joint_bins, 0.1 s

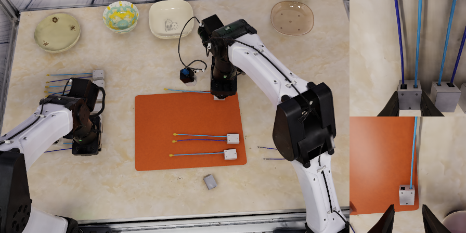R joints 28 138 122 -76 0 -60, 411 -88 47, 0 -2 -100, 100 -5 0, 42. L joints -8 95 50 -48 -1 -102, 254 272 15, -1 2 -100, 100 4 -1, 24. Camera 6 12 853, 37 4 -93, 1 -100 -4

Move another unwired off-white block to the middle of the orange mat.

128 128 128 128 128 128 115 128 128 128 127 128 128 0
